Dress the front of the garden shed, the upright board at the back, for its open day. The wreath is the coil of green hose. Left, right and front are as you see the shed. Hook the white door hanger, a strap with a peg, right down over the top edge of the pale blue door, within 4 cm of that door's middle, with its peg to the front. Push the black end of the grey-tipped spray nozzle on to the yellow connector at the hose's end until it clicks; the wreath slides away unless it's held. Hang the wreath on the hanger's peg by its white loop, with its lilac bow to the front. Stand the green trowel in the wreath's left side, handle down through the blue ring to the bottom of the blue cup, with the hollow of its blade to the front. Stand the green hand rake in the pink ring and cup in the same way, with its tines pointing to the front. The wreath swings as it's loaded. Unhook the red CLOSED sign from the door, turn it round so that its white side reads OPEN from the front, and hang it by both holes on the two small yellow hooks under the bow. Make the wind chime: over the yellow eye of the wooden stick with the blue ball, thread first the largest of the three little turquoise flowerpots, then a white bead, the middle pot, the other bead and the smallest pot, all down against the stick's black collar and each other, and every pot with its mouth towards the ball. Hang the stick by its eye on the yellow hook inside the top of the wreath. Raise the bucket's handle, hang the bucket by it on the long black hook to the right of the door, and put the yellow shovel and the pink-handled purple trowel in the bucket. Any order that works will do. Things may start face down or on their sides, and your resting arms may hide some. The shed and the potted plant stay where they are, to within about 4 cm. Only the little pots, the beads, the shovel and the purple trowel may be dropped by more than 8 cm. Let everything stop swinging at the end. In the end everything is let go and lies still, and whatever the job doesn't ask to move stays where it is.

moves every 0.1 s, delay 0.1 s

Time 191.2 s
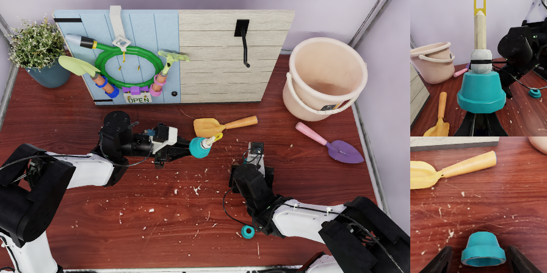C563 R543707334505564576600500494063 L505672332600504496495514401011

R500486490501500500500
R498475478500500499500
R502459468491497499500
R507453462481495498500
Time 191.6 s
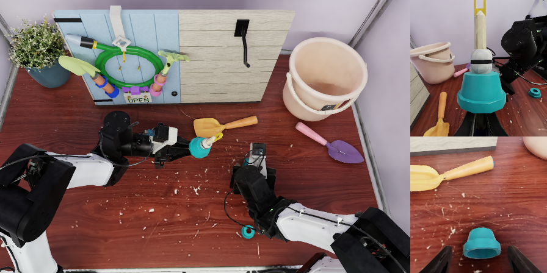C563 R542699330503563578600502495063 L505672332600504496495514401011

R513463468467495499500
R515479470455494500500
R513503476445495501500
R506514478441494504500
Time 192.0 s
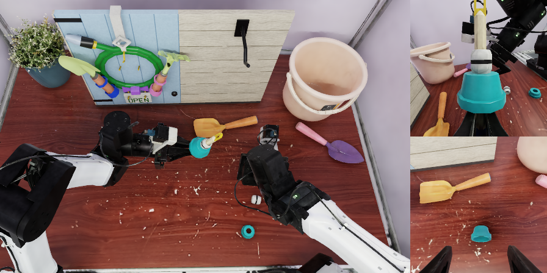C563 R546683331500580560600505493063 L505672332600504496495514401011

R497521487441495506505
R492521495443496507505
R489523497449496502500
R490524494453496498500
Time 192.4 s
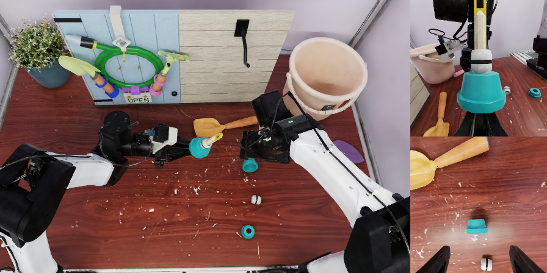C563 R546690339498599512599503489068 L505672332600504496495514401011

R493514482466495498500
R498503475478496499500
R502493472486498501500
R501490479491498501500
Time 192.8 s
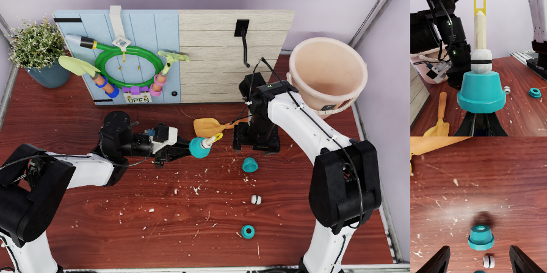C563 R544696339502599489600498492068 L505672332600504496495514401011

R499491485493499502500
R499491487495499502500
R499491490496499502500
R499493494
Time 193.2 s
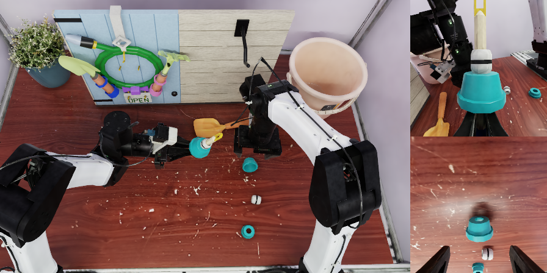C563 R544695336501599484600498493068 L505672332600504496495514401011

R499493497
R500495499
R500497500
hold
